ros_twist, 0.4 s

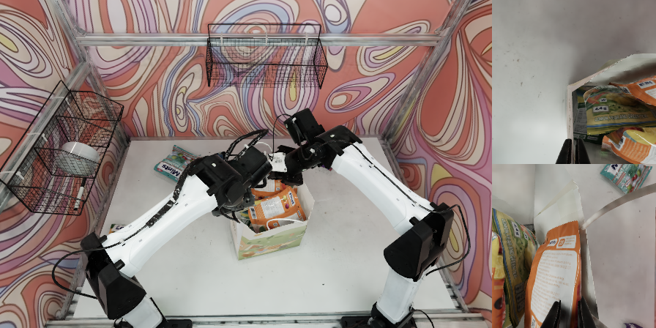R 350 -20 257, 23 52 -82, 96 3 29, 11. L 268 93 251, 43 4 -90, 24 -97 7, 4. Camera -124 60 880, 64 -1 -77, -2 -100 0

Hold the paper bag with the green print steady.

right_twist: {linear: {x: 0.000, y: -0.001, z: -0.001}, angular: {x: 0.01, y: 0.00, z: 0.00}}
right_gripper: {position: 0.009}
left_twist: {linear: {x: 0.000, y: 0.001, z: 0.000}, angular: {x: 0.00, y: 0.00, z: 0.01}}
left_gripper: {position: 0.002}
